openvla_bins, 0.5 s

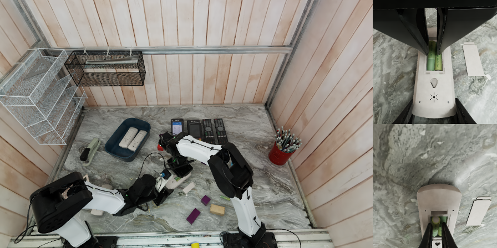R -29 232 923, -2 68 74, 66 56 -50, 13. L -84 285 907, 60 1 80, 65 57 -49, 48. Camera 891, -1 -64 -77

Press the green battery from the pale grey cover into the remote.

125 125 129 110 112 143 38 128 128 128 128 128 128 114
